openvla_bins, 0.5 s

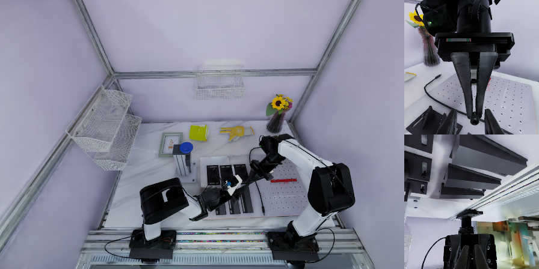R 218 215 759, -59 74 32, 48 65 -59, 3. L 188 218 745, 87 -40 30, 50 65 -57, 30. Camera 879, -3 -65 -76

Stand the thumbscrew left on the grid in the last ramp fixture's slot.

128 128 128 128 128 128 0 128 128 128 128 127 129 80
